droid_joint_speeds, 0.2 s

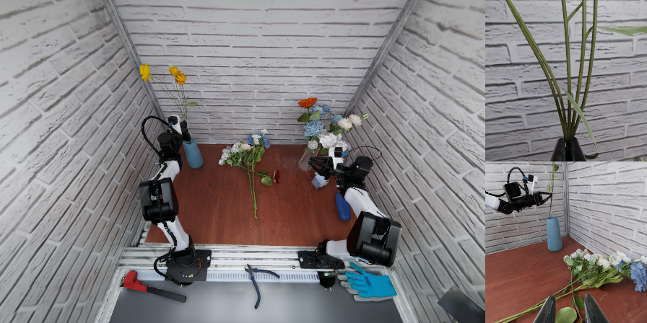R joints -19 79 49 32 -83 3, 349 -252 305, 46 89 -1, 89 -46 -2, 20. L joints 13 105 75 40 21 -1, 558 365 347, 97 -15 17, -14 -99 -5, 3. Camera -131 64 894, 63 0 -78, 1 -100 1

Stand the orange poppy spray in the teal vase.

[0.00, 0.00, 0.00, 0.00, 0.00, 0.00, 0.78, -0.01, 0.15, -0.10, -0.02, 0.00, 0.12, 1.00]
